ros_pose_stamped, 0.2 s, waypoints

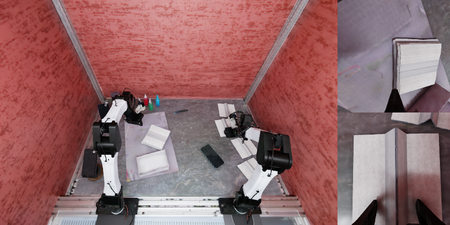R 431 -360 18, 55 9 -83, 15 -99 0, 52. L 437 227 93, 4 -39 -92, -36 -86 35, 0. Camera -118 62 891, 63 -1 -77, 0 -100 1
right_pose: {position: {x: 0.4307, y: -0.3595, z: 0.0184}, orientation: {x: -0.955, y: -0.074, z: -0.288, w: 0.023}}
right_gripper: {position: 0.0519}
left_pose: {position: {x: 0.4369, y: 0.2265, z: 0.0932}, orientation: {x: 0.964, y: -0.174, z: 0.057, w: 0.193}}
left_gripper: {position: 0.0000}

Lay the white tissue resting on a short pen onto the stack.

right_pose: {position: {x: 0.4315, y: -0.3585, z: 0.0181}, orientation: {x: -0.954, y: -0.074, z: -0.290, w: 0.023}}
right_gripper: {position: 0.0098}
